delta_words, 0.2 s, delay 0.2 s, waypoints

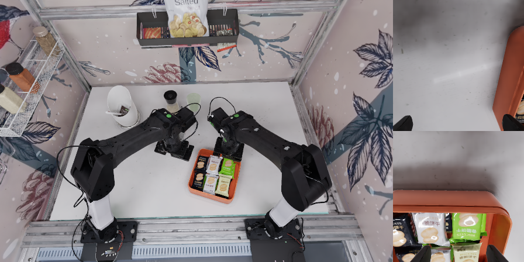R 106 770 346, -1 100 1, 96 1 -29, 56. L -99 767 354, 0 100 0, 95 0 -30, 90. Camera 866, -2 85 52, 100 2 0

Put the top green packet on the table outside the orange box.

R right 2 down 1 near 5 tipnear 1 tipright 1 close 1 L left 1 near 3 tipaway 0
